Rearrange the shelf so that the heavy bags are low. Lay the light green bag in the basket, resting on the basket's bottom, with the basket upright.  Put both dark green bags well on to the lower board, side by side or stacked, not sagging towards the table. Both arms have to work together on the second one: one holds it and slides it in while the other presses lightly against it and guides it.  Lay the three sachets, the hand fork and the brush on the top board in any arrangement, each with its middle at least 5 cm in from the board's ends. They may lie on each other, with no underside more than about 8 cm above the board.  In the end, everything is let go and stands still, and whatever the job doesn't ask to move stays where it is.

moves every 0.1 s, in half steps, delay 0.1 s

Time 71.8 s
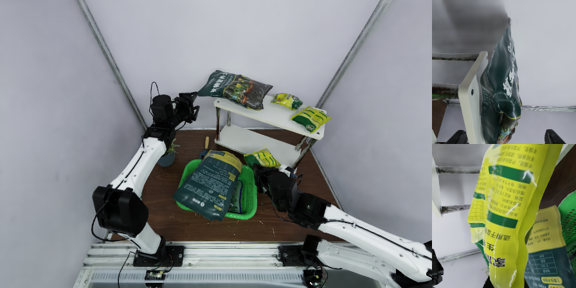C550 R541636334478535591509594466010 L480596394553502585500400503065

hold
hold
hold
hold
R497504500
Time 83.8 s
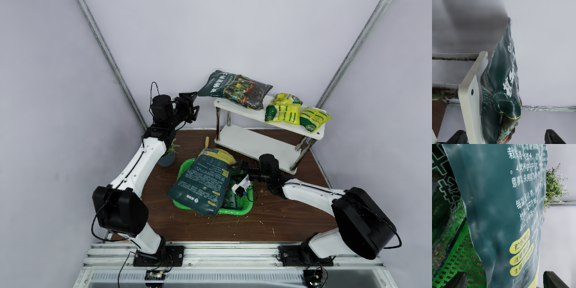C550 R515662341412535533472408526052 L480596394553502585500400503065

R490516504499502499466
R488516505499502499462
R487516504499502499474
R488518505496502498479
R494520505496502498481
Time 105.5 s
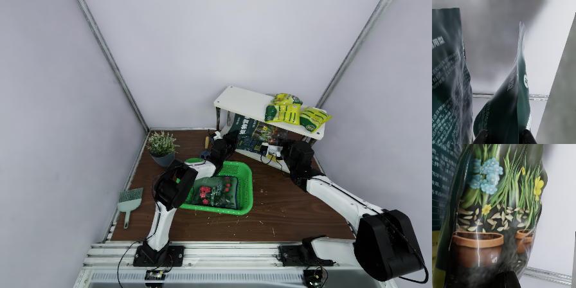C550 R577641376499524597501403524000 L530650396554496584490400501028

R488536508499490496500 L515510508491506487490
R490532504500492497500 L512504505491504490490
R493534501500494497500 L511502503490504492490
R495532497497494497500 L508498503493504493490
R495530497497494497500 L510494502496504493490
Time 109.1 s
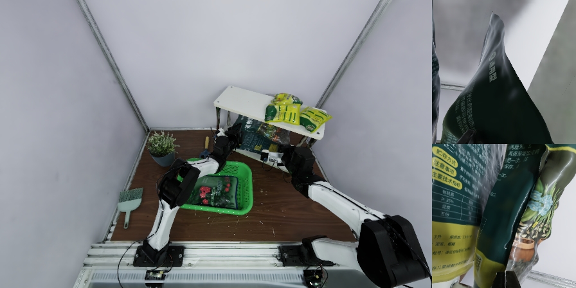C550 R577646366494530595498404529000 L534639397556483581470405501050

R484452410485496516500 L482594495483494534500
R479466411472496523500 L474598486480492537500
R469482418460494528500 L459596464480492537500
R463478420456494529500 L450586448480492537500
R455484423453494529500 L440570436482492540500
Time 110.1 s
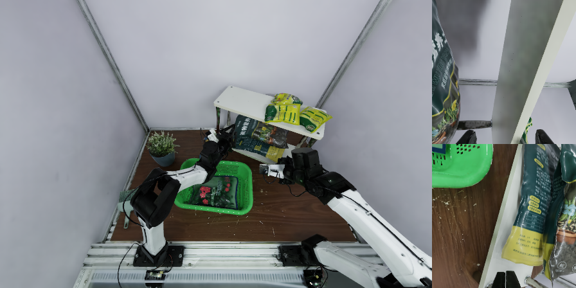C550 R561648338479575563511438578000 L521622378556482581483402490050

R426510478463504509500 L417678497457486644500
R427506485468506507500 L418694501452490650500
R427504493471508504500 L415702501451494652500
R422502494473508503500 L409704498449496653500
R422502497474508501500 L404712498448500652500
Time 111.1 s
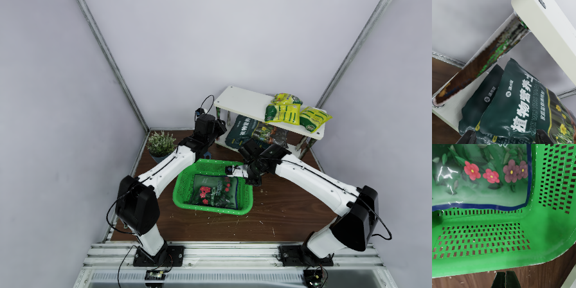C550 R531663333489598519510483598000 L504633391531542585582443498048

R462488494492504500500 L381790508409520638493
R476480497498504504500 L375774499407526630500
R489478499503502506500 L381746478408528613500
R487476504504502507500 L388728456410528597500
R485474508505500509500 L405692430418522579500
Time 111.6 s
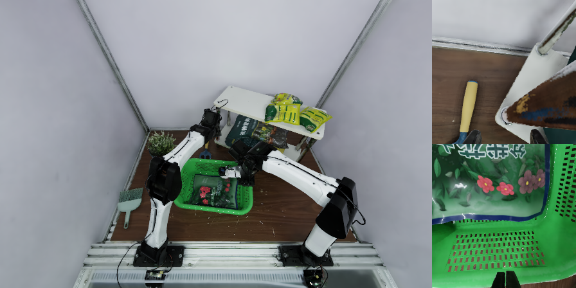C550 R529665331493599512512489599000 L495659408509569572599487500042

R484474509508500509500 L420662414429516564500
R484478509507500507500 L428642408436512555500
R490486507505500506500 L432632413439510549500
R491488505505500506500 L434628417442508547500
R494492503 L435626419444508545500
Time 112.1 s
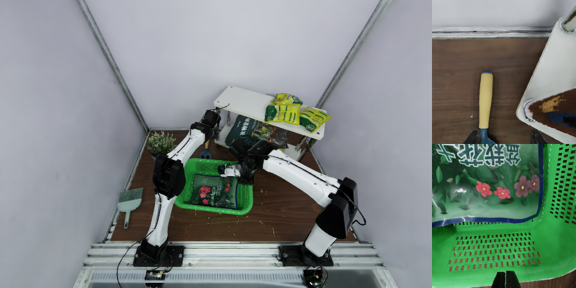C550 R527663332490599514513487598000 L492664408505575566600497497042

R496492501 L442622420445506541500
R497494500 L447606424450506534500
R500494500 L456580430457504527500
R501494499 L465552437466502519500
R501496499 L476530449474500513500
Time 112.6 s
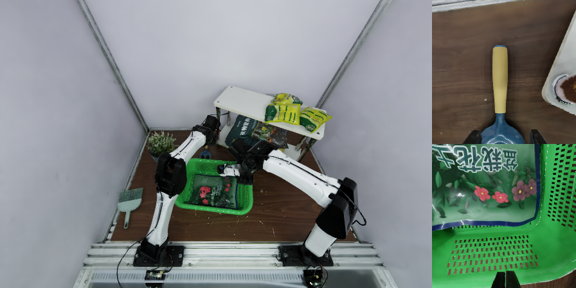C550 R526662332489598515513486598000 L487676403495583555599510493042

L484522458478500509500
L488514465483500505500
R501504499 L492510473487500504500
R501504499 L494506481491500502500
R501504499 L496502487494500500500
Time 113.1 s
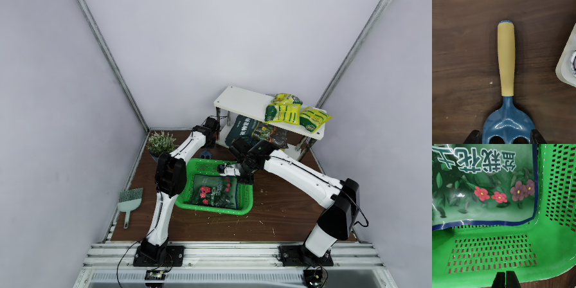C550 R526662332488598516513486598000 L484679398492587548599514492042

R501504499 L499498493
R501504499 L500496497
R501504499 L503492500
R501504499 L504492502
R501504499 L503492503
R501504499 L503492503
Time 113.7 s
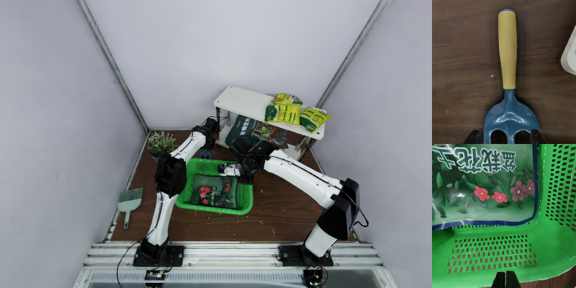C550 R526662332488598516513486598000 L484680397491588546599514492042

L503492503
L503492503
L503492503
L501492501
R503514500 L501492501
R506526500 L501492501
R510544499 L501488504
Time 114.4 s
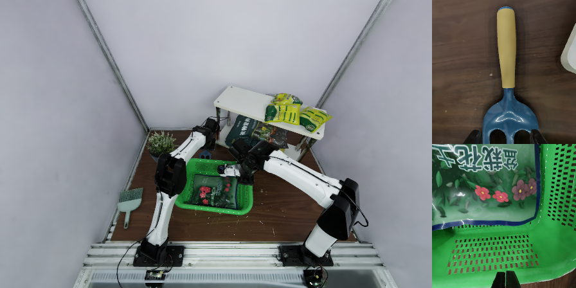C550 R527665332490598514513487598000 L484681397492588546599514491042

R508552503 L501488504
R508556506 L503490503
R505560512505498506500 L503492503
R511548512507498507500 L501494501
R516538512508498506500
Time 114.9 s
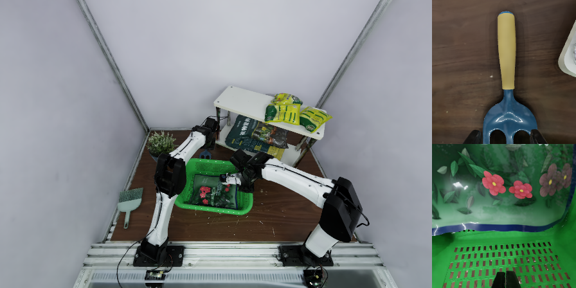C550 R530679328492599511512490599000 L484679397492588547599513492042

R523514511508498506500
R525498510508498506500
R525490510508498506500
R528490504504498504500
R531496502
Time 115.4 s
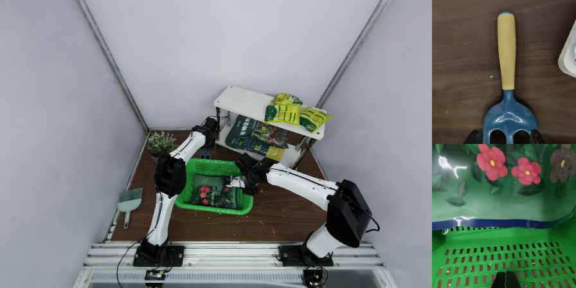C550 R534681329487598515513487598000 L484679397492588547599513492042

R534500499
R528494499499498493500
R524484500499500493500
R517464504500500492500
R511442509500500492500
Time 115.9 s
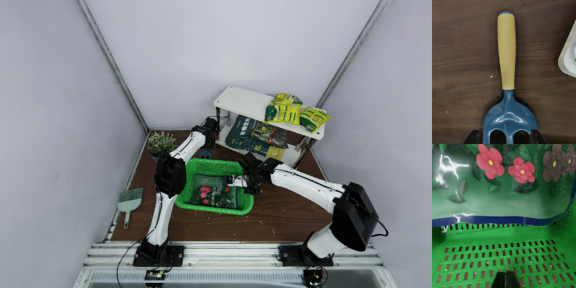C550 R535679328485598515513487598000 L484679397492588547599513492042

R521418505507504499500
R533404497514508504500
R559404482519514510500
R572400475525518513500
R582408472528522513500
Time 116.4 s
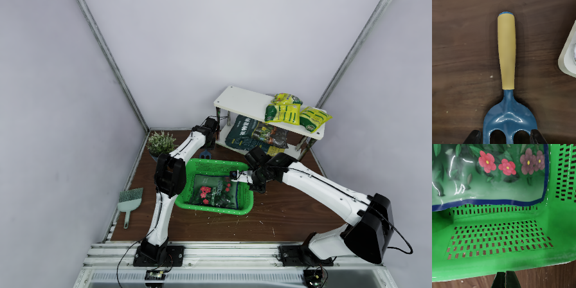C550 R540661327479595525518478596000 L484679397492588547599513492042

R582418469526522511500
R579424472525522510500
R576428474524522508500
R566440481519520507500
R556454485515518505500
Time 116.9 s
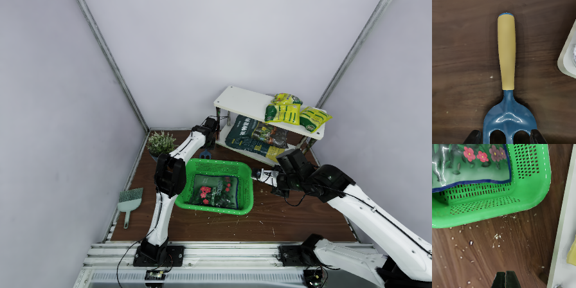C550 R554643320473585546532463587000 L484679397492588547599513492042

R539478495508514500500
R523494501503510497500
R514502506499506496500
R511504509499506496500
R509504510499506496500
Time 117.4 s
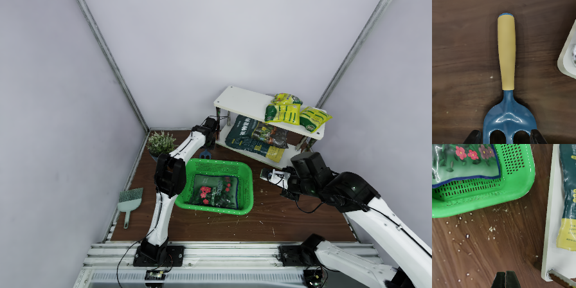C550 R557640318473583549536461585000 L484679397492588547599513492042

R507502510502506496500
R507500510
R505498506
R503498506
R501498504
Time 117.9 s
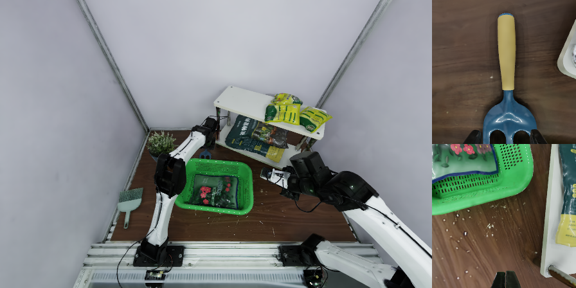C550 R558640319476583550537460584000 L484679397492588547599513492042

R500498503
R497498503
R497498503
R497498503
R499498501
hold
R484512506496496498500
R470524514490494495500
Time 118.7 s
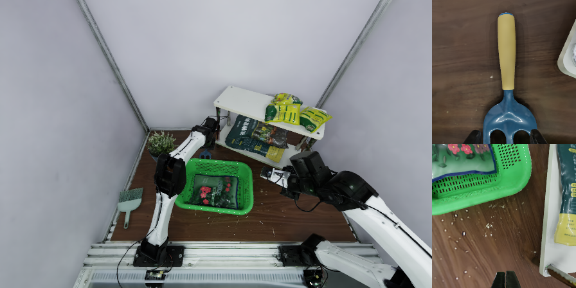C550 R558641319476583550537460584000 L484679397492588547599513492042

R445546525481492490500
R426558532477488489500
R415560537475488487500
R412556539477488489500
R413556538478486488500
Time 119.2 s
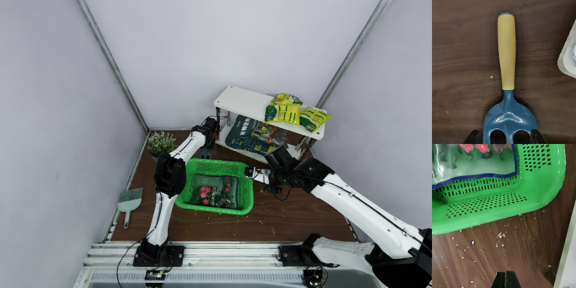C550 R546655326483593532528473592000 L484679397492588547599513492042

R416558535478486488500
R434566525481486490500
R451570514483486493500
R473572500486486496500
R483572493490484498500
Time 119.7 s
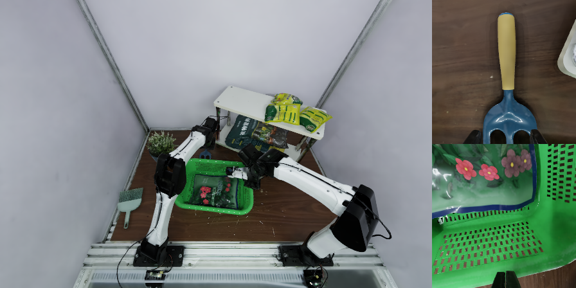C550 R534670333489597520521482596000 L484679397492588547599513492042

R499570484490482498500
R511568479490484498500
R521544481494486500500
R526524482496490501500
R532506482497492503500
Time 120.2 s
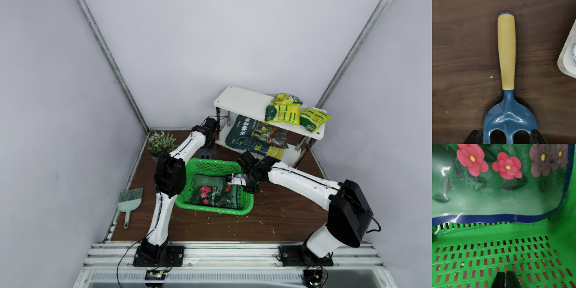C550 R535681331488598517515484598000 L484679397492588547599513492042

R548500476495494497500
R550502471495494494500
R547504471492496491500
R534496475492496491500
R524484479491496490500
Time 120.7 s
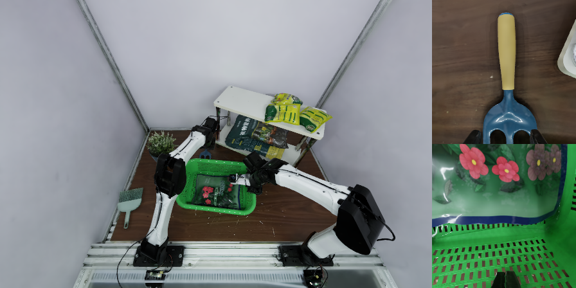C550 R538680331484597519515483597000 L484679397492588547599513492042

R518458484492496491500
R512432489493498493500
R526408482504504502500
R543396467514510509500
R569390448521516514500
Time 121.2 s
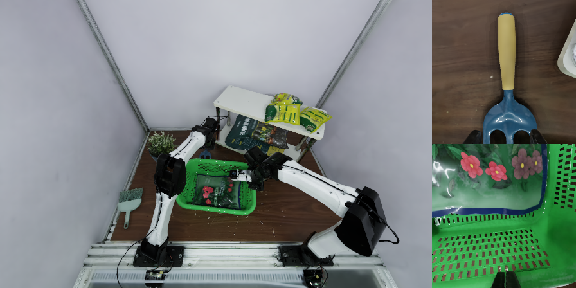C550 R540668331484596523516480597000 L484679397492588547599513492042

R578388440523518517500
R581402441525520515500
R578412443523522514500
R568434450518518511500
R557446459512516508500
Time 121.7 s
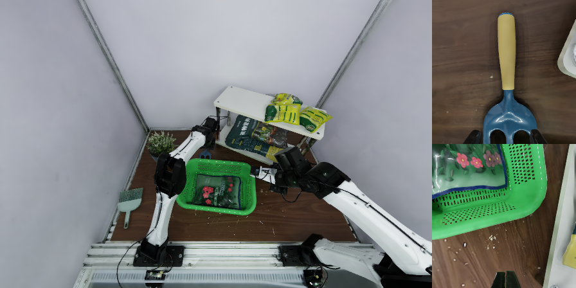C550 R554643323474584548533461586000 L484679397492588547599513492042

R537478472504510502500
R519500483497506497500
R509506489495502497500
R508506490
R505506490
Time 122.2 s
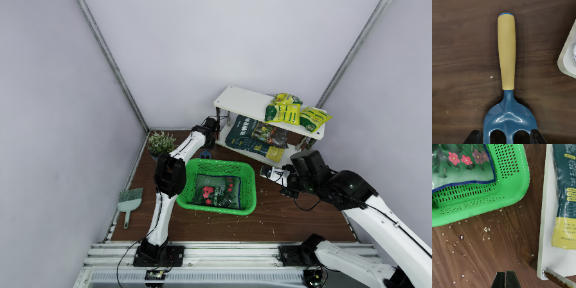C550 R558640320475582551537459583000 L484679397492588547599513492042

R505506490
R505504493
R502502496
hold
hold
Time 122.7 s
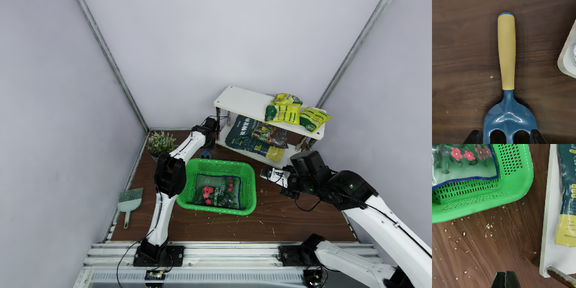C550 R558640319476583550537461584000 L484679397492588547599513492042

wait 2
L501514510501498501500
L500528521504498502500
L501554540508498503500
L501584555512496505500
L497604559508496506500
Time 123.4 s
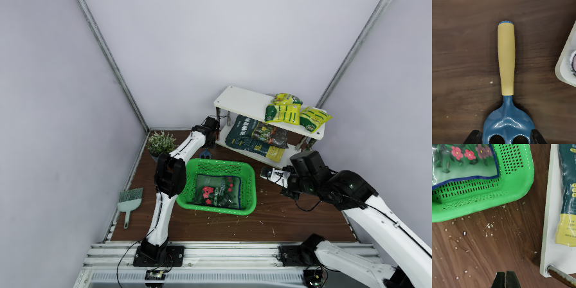C550 R559641319476583550537461584000 L485680401492585551599513493042

L491610556504498507500
L488588546503498506500
L488560540
L491536529
L496526522
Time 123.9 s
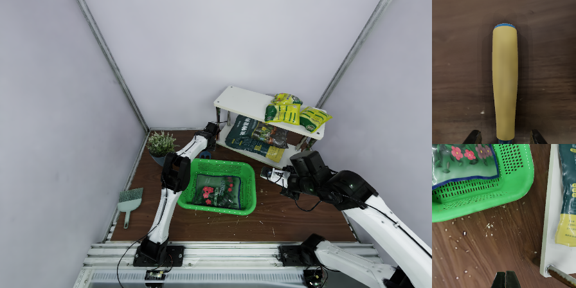C550 R559641319476583550537461584000 L484692408490585552599515495042

L496530514501500501492
L495538510498500504492
L494542508498500504484
L493544507498500504484
L494542505496500504484
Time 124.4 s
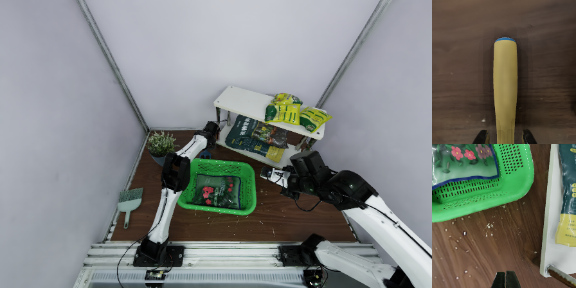C550 R558641319476583550537461584000 L485691409491583554599514495021

L493544504496500504487
L491544502496500504489
L492546500494500505492
L492542500496500504500
L493532498
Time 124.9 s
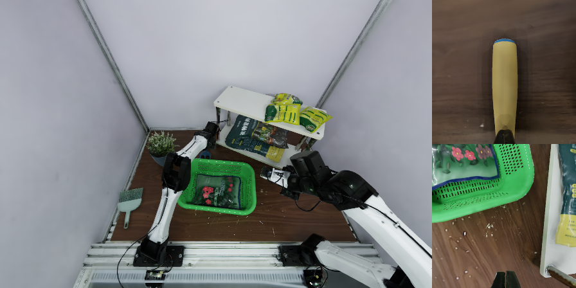C550 R558640319475583550537461584000 L484693410490583554599515495000

L496512496
L496502493
L496472493507500502500
L496440493520500501500
L498402491533500500500
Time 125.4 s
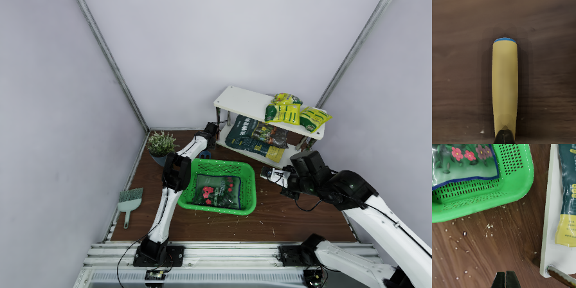C550 R558640319475583550537461584000 L484693411490581557599516495000

L500364494541500498500
L507320510550500496500
L513282521554500492500
L519268521554502492500
L516274512547502493500
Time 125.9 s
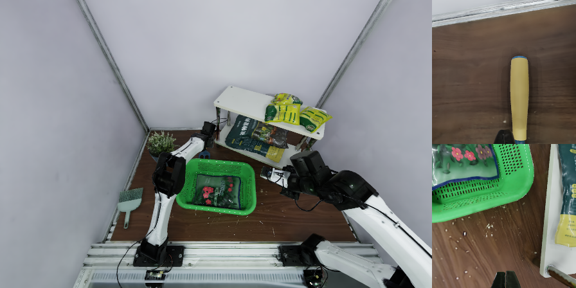C550 R558640319475583550537461584000 L481675410488570571598517499000

L512308505539502495500
L511332503533502495500
L509374495523502496500
L509400492517502495500
L509416489514502495500
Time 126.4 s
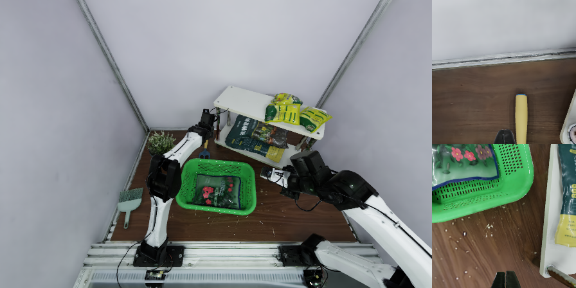C550 R558640319475583550537461584000 L482658412489560579599517501000

L509420489514502495500
L509420489514502495500
L511420488514502495500
L509424489513502494500
L505440493512500495500
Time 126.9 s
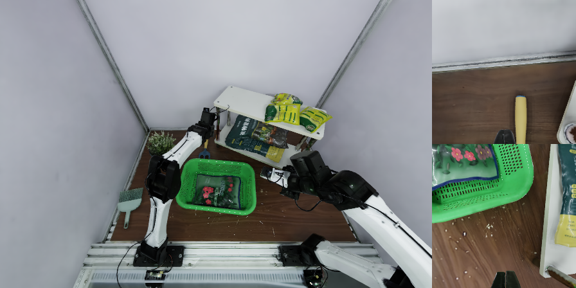C550 R558640319475583550537461584000 L483652411490558581599516501000

L500468500506500497500
L499500501
L500518503
L499522501
L499522501
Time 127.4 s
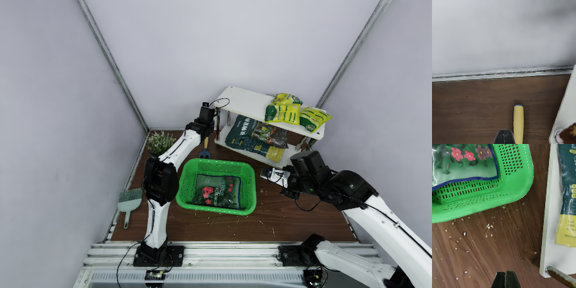C550 R558640319475583550537461584000 L483645411491554584599514501000

L499520501
L499520501
L501520501
L501520501
L501518501
L500518500
L501518501
L503514500
L501512499
L500506500
hold
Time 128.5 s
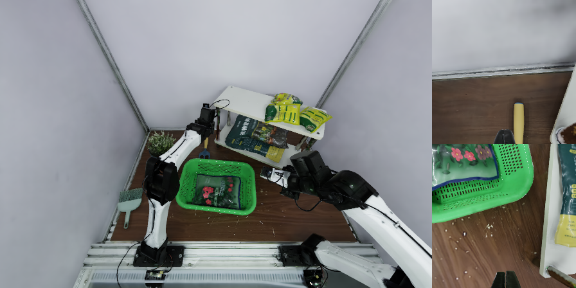C550 R558640319475583550537461584000 L483648411490556583599515501000

hold
hold
L502518496494500500508
L503538492487500501508
L505570485476500500515
L505594479467500500510
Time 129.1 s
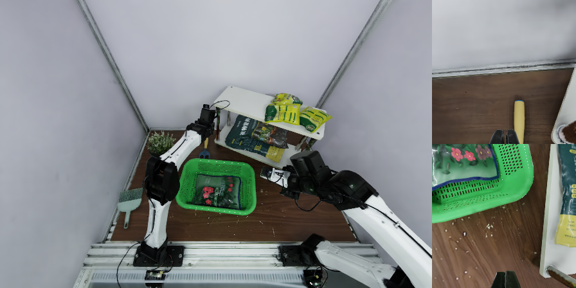C550 R558640319475583550537461584000 L483651410490559580599516500010

L506606473462498499515
L507604472460498498510
L508592474463498495515
L508584474465498494510
L508568476471498494511
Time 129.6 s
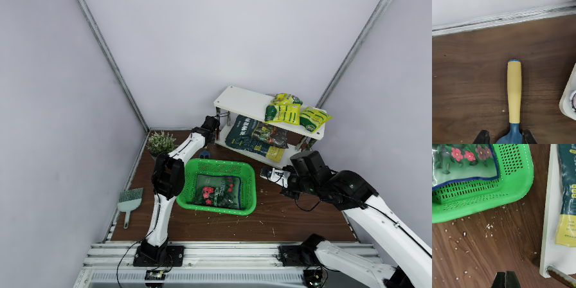C550 R558640319475583550537461584000 L484675405488578562598518496034

L507558481475498493506
L506530486485498495500
L505506493493498495500
L506488500
L504482504
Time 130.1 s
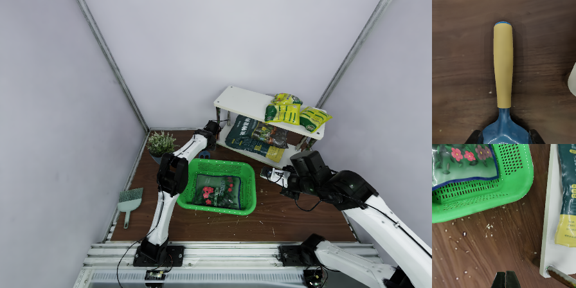C550 R558640319475583550537461584000 L484684402489584552598517494039

L504482504
L504484504
L504484504
L503490503
L500496500
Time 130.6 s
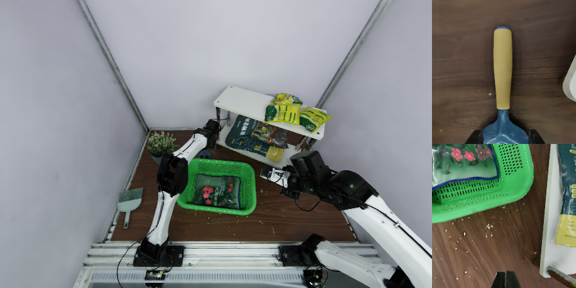C550 R558640319475583550537461584000 L485682403490584554599515495039

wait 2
L498510504
L497520511
L493538522503500500500
L493554534504500502500
L491558541507498502500
L489556542507500502500
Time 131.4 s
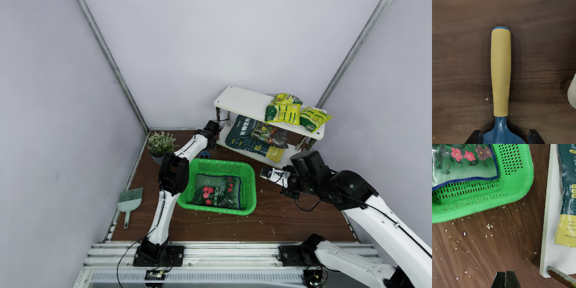C550 R558640319475583550537461584000 L485689405489584553599515496039

L492540542508500500500
L495524542511502501500
L497510538511502501500
L497506532508502500500
L499504525507502502500
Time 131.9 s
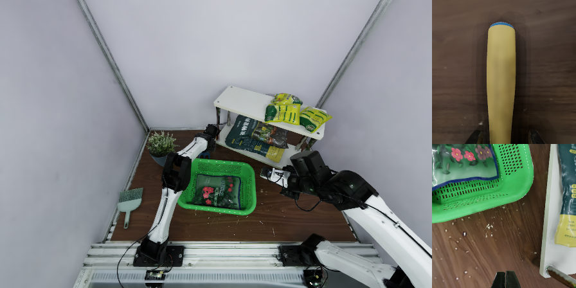C550 R558640319475583550537461584000 L484696409489584554599515497039

L496502520
L495502512
L495502512
L495502512504502502492
L495502512504500502492
L497502511504500502484
